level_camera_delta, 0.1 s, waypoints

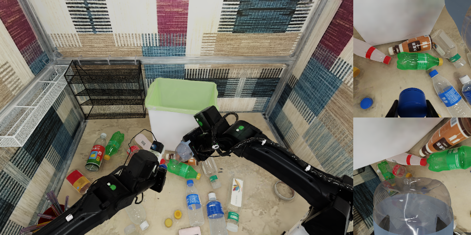R 51 552 397, -48 78 40, 52 62 -58, 54. L -48 599 323, 37 68 64, 90 -10 -42, 30. Camera 804, 1 71 70, 100 -1 0

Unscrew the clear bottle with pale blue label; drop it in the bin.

R529443530526519503460 L493511497498514514470
